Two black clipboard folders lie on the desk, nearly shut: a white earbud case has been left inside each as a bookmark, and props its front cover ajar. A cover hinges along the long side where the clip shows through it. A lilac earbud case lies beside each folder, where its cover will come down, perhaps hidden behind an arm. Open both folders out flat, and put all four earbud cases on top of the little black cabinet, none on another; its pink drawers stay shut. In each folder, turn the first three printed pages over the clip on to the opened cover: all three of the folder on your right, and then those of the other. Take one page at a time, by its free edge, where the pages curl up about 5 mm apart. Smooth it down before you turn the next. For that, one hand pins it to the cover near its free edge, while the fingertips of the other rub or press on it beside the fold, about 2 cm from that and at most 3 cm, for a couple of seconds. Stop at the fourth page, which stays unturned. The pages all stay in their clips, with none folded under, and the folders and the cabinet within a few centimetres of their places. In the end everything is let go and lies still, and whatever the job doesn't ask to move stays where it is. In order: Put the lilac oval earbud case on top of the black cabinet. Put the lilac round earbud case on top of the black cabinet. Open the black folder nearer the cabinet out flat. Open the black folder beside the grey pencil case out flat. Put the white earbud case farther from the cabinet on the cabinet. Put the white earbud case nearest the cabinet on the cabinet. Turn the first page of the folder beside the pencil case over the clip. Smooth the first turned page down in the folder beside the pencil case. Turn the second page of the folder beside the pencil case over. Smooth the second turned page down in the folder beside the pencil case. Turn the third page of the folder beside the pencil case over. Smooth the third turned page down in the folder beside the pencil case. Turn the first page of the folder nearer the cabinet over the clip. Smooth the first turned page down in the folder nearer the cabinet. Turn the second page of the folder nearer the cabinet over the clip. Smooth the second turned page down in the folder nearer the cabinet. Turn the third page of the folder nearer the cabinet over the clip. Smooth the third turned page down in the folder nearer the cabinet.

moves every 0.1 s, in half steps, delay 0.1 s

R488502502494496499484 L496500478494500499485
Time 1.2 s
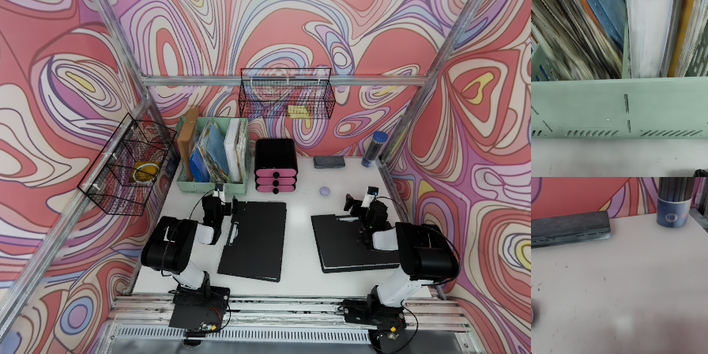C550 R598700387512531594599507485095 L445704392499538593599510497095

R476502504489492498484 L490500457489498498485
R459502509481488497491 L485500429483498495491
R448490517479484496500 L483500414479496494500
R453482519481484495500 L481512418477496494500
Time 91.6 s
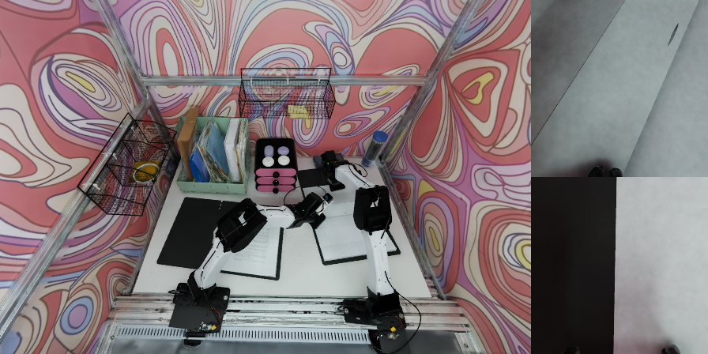C550 R585717418538585536514533407042 L556717375562568539554499416003

R497518474490500502500 L484514501
R497518472490500502500 L485514497
R498518468490500502500 L484514493
R498518464488500502500 L486516490
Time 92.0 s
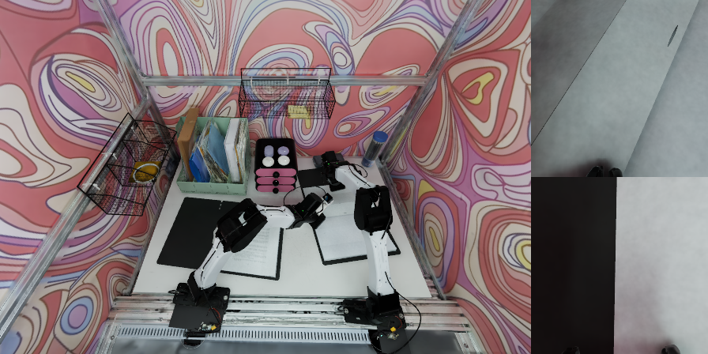C550 R585717418537585537514535407042 L556717375563567540554499416003

R499518460486500502500 L485516486499500506500
R499518458484500503500 L485516482497500507500
R500518453484500501500 L482516481497500509500
R499520449482500501500 L482516479497500509500
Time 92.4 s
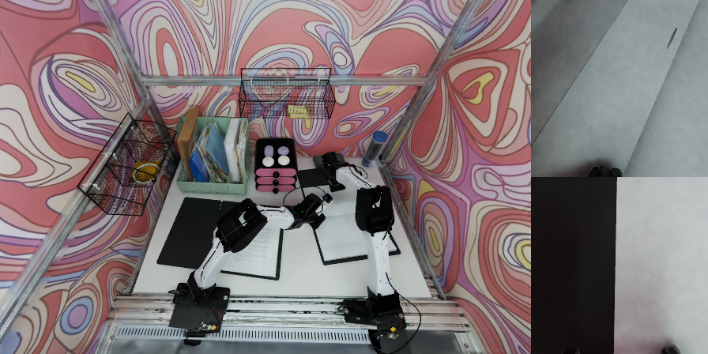C550 R585717417537584539514537408042 L556717375564565541554499416003

R501520447480500502500 L483516475496500509500
R501520447480500502500 L483516471494500509500
R501520447480500502500 L484516468494500509500
R500520445480500500500 L484516466492502510500
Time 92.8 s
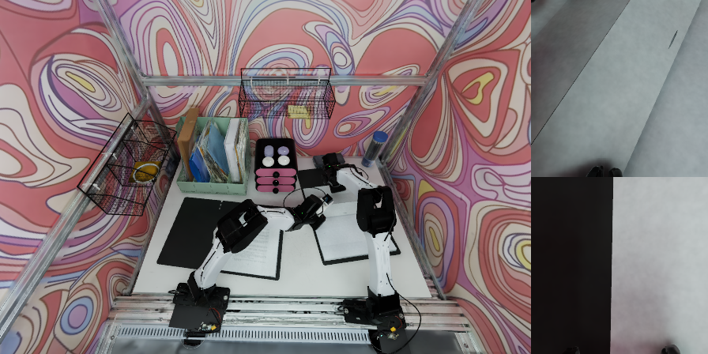C550 R585717416537584540514538408042 L557717374563564543556501417003

R501520447480500500500 L482516467492502512500
R501520449480500500500 L482516469492502512500
R501520451480500502500 L482516469492504512500
R500520453480500502500 L482516469490504510500
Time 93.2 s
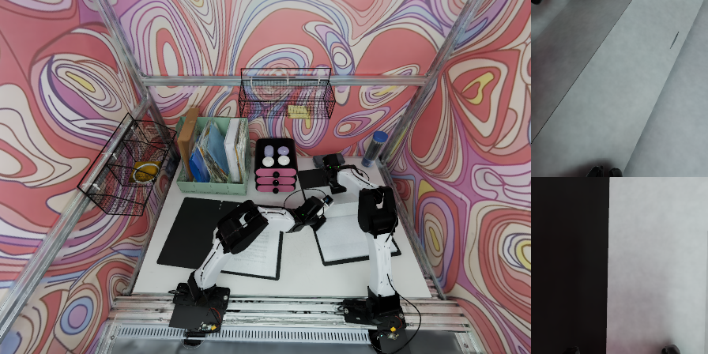C550 R585717414537584540513538408042 L557717374563564544556501417003

R500520455480500500500 L481516471490504510500
R500520455480500500500 L481516471490504510500
R500520455480500500500 L481516471490504510500
R500520455480500500500 L481516471490504510500
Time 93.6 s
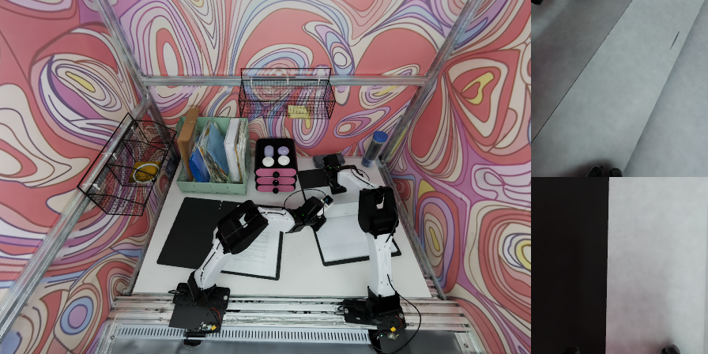C550 R585717414537584540513538408042 L557717373563564544556501417003

R499520458480500500500 L483514475492504510500
R499520458480500502500 L487512484494502509500
R499520458480500502500 L490508492495502507500
R500520457480500502500 L493502497
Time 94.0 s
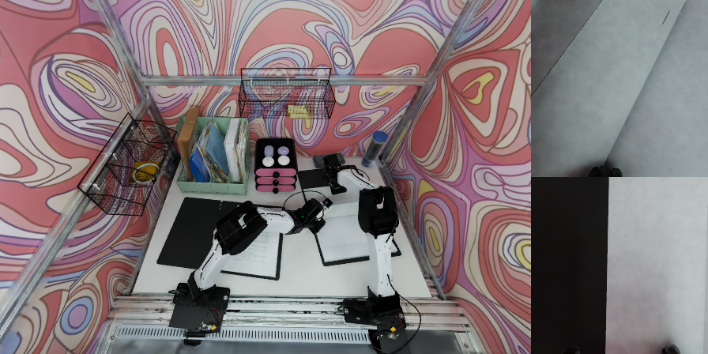C550 R585717414537584540513537408042 L555718370562567541555500417003

R499520458480500500500 L496500499
R499518460482500499500
R499518460482500499500
R501520459482500499500
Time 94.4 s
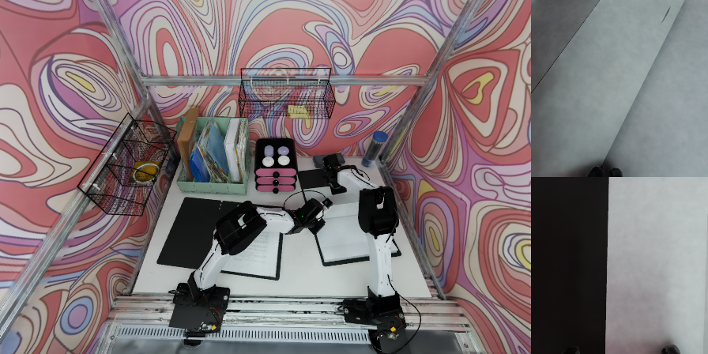C550 R585717414536584539514537408042 L555718370561568540555500416003

R501520459482500501500
R501520459482500501500 L499490508
R499520462482500501500 L499478516
R498520464482500499500 L505474530
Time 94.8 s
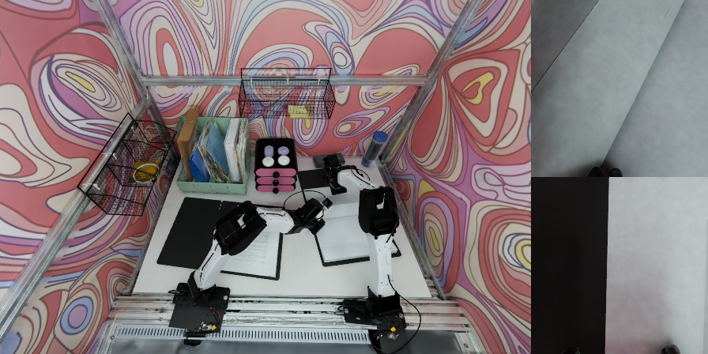C550 R585717413536585539514537408042 L555718369561569539555500416003

R498520464482500499500 L508472543
R500520464482500499500 L511472551506498497500
R502518463482500499500 L517470550509498492500
R502520463482500499500 L519478549512496490500
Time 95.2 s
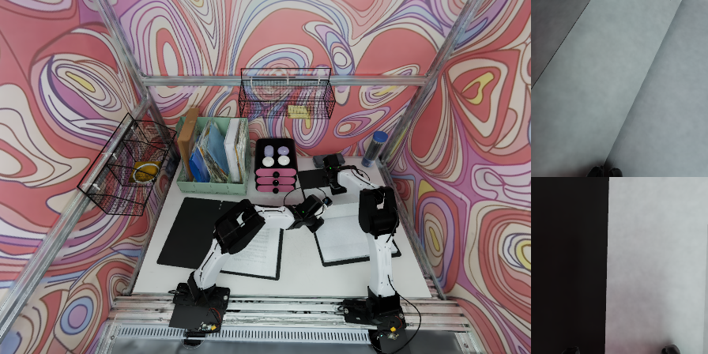C550 R585717413536585539514537408042 L553718370558575533552497415002

R500518464482500499500 L517484548516494487500
R500520464482500499500 L515486548516494487500
R500520464482500499500 L513492549516494487500
R500518464482500499500 L511498549516494487500
